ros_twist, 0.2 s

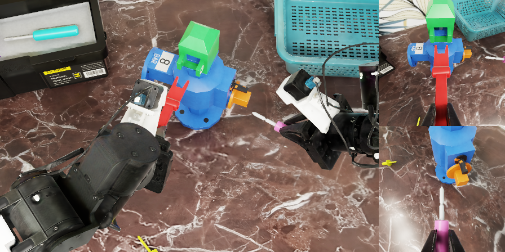R 308 -157 164, 37 62 -69, 83 -56 -6, 16. L 276 55 235, 74 -32 -59, -40 -92 0, 13. Camera 7 -2 857, 41 1 -91, 0 -100 -1

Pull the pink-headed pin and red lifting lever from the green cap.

right_twist: {linear: {x: -0.047, y: -0.128, z: -0.192}, angular: {x: -0.05, y: 0.06, z: -1.01}}
right_gripper: {position: 0.000}
left_twist: {linear: {x: -0.052, y: 0.087, z: -0.075}, angular: {x: -0.02, y: -0.05, z: -0.17}}
left_gripper: {position: 0.000}
